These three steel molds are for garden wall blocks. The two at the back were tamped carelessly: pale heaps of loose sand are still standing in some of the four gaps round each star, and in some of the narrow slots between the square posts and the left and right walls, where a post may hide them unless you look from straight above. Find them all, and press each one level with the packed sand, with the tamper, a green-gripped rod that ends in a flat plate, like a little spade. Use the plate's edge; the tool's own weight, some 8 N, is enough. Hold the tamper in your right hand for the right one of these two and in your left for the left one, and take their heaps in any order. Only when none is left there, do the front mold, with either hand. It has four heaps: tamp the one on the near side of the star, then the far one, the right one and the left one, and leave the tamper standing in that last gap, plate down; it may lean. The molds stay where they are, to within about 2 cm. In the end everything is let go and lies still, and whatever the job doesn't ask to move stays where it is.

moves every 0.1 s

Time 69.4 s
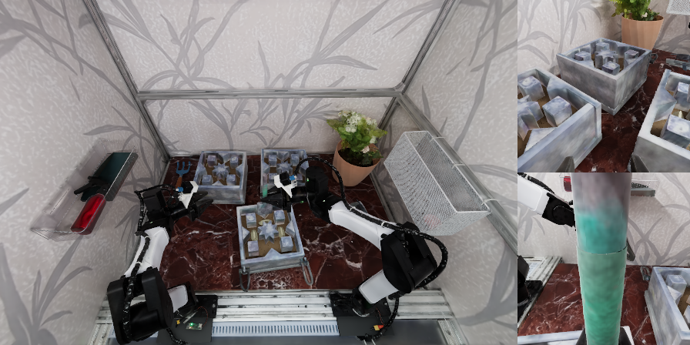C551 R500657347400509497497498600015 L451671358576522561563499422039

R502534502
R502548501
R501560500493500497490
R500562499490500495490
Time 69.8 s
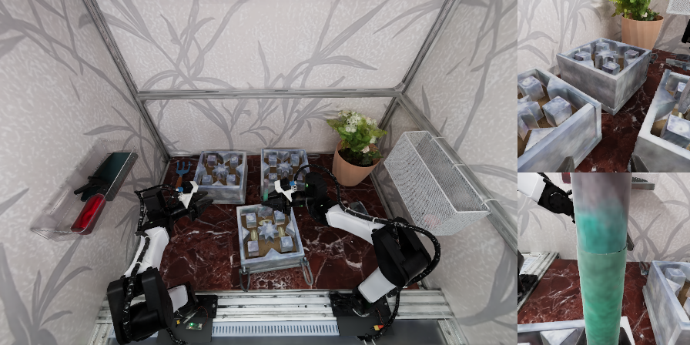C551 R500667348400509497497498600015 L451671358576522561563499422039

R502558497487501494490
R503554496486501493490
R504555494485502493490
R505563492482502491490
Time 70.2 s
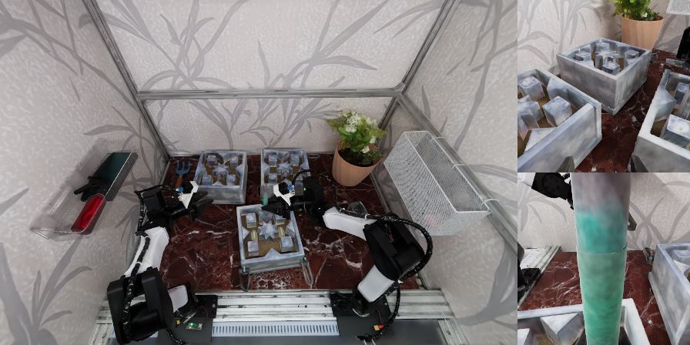C551 R500673348401511497498503600015 L451671358576522561563499422039

R506568491480502489490
R506571490478502487490
R504544493487502492490
R502519495495501497490
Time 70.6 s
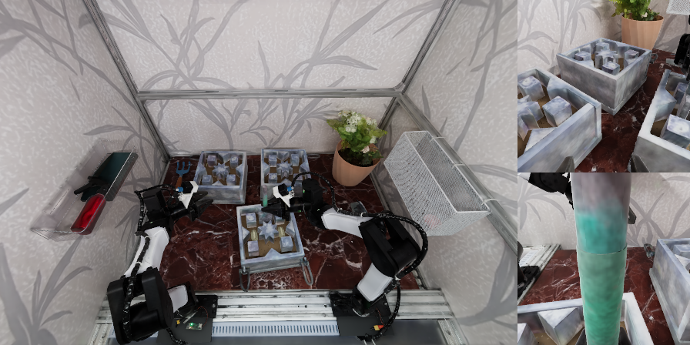C551 R500676349401512497498504600015 L451671358576522561563499422039

R501487496501500500490
R500456497506500503490
R500435496506500503490
R500418496507500504490
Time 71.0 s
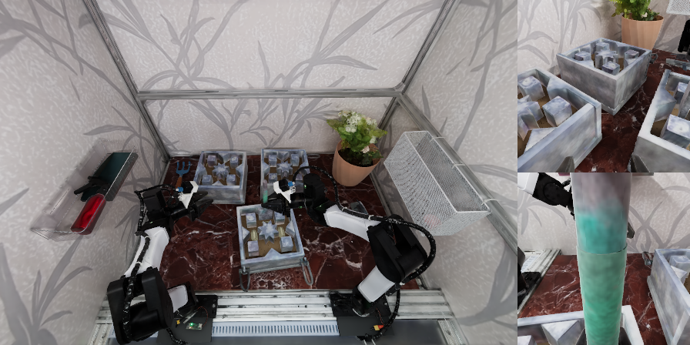C551 R500665349401510498498501600015 L451671358576522561563499422039

R502432496505504503490
R504459495501507501490
R507489496496517499490
R507504499492525499490
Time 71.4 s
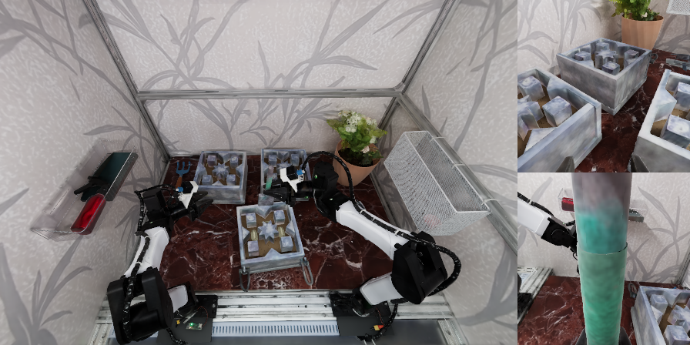C551 R502645347400504505505490599015 L451671358576522561563499422039

R511506499493536502490
R515502500495542505490
R520498502496549507490
R524495507497554509490
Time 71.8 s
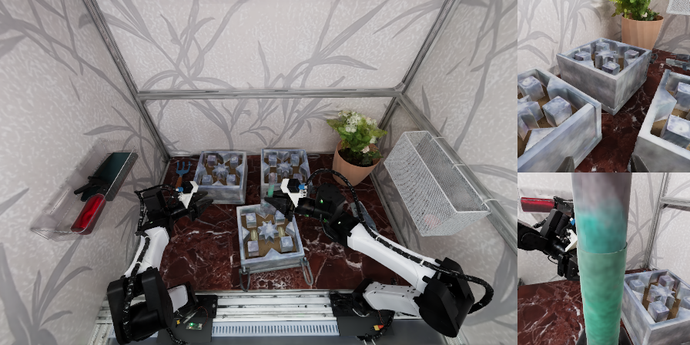C551 R503645340407503537537495593015 L451671358576522561563499422039

R530502511495560509490
R535511515493563508490
R540522517492564506490
R545528517492565504490
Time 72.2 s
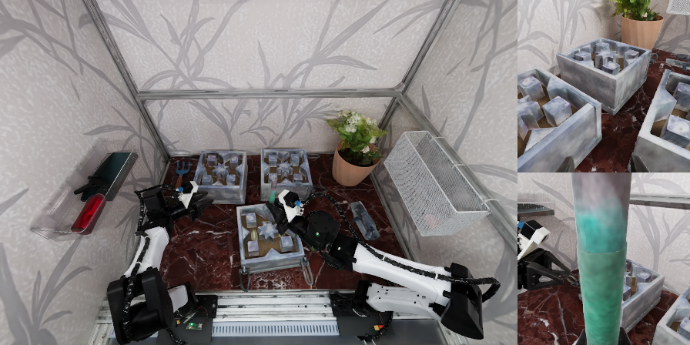C551 R506647338433505574574499568015 L451671358576522561563499422039

R546529514494561502490
R544530512495556500490
R539526510498546500490
R534517508500537501490
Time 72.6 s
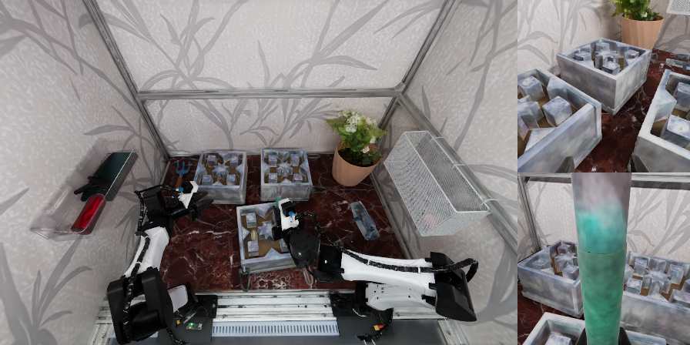C551 R513656339466511594594497534015 L451671358576522561563499422039

R526505505502526504490
R519499503502518505490
R513497502502513504490
R508499501501510504490
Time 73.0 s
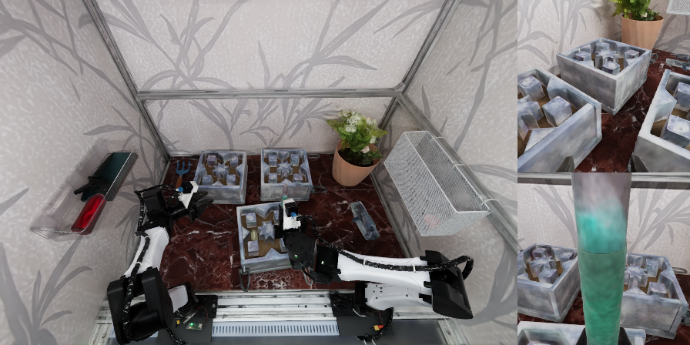C551 R518656341482510598598498518015 L451671358576522561563499422039

R506500501501508503490
R505503500501507502490
R505504500501506500490
R505503501501505500490
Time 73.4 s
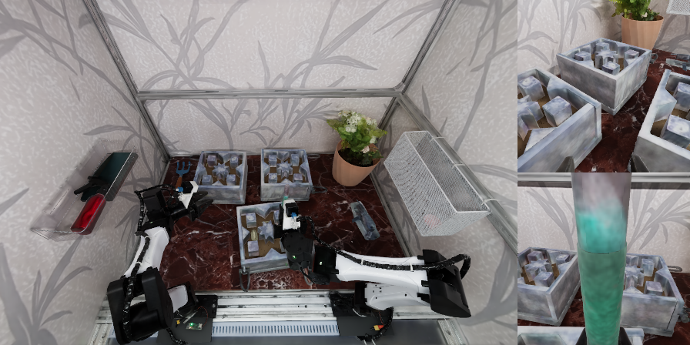C551 R518657340485509598599499515015 L451671358576522561563499422039

R504501501501503500490
R503500501
R502502500
R500503500
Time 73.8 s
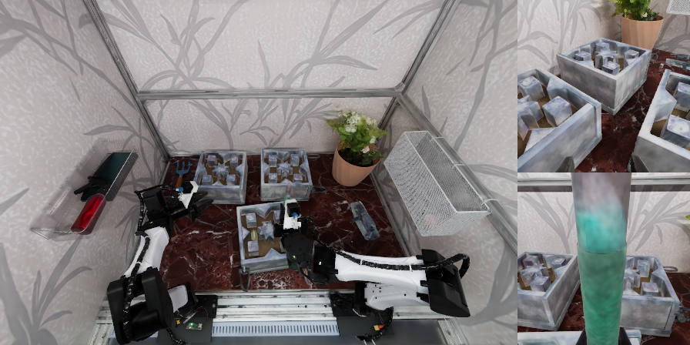C551 R519656341488508599599501512015 L451671358576522561563499422039

R500504500
R500504500
R500504500
R500517499
R501529498
R500541498
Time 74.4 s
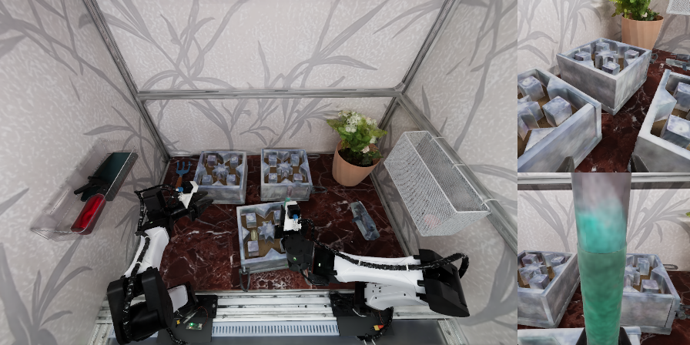C551 R520660341488508599599500512015 L451671358576522561563499422039

R499545499499500497490
R498540499499499496490
R499534498499499496490
R501530498498499495490
